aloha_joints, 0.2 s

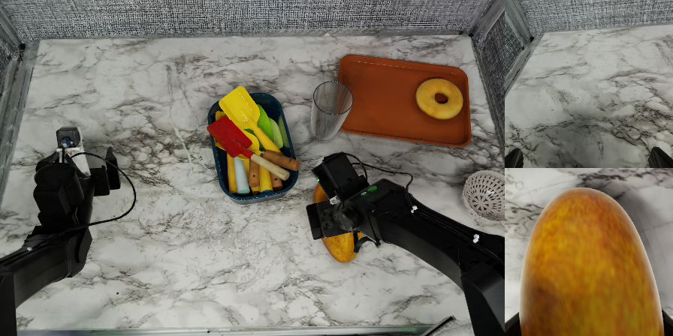R joints 30 92 48 -33 8 18, 271 -178 30, 26 -2 -97, 18 -98 7, 90. L joints 0 87 24 38 -8 4, 390 328 105, 90 15 -42, 10 -99 -12, 91. Camera 8 7 881, 41 -1 -91, -3 -100 0
[0.007, 1.520, 0.426, 0.667, -0.148, 0.069, 1.00, 0.518, 1.612, 0.831, -0.569, 0.136, 0.316, 0.99]

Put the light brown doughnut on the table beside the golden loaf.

[0.007, 1.520, 0.426, 0.667, -0.148, 0.069, 1.00, 0.520, 1.577, 0.894, -0.674, 0.133, 0.319, 1.00]
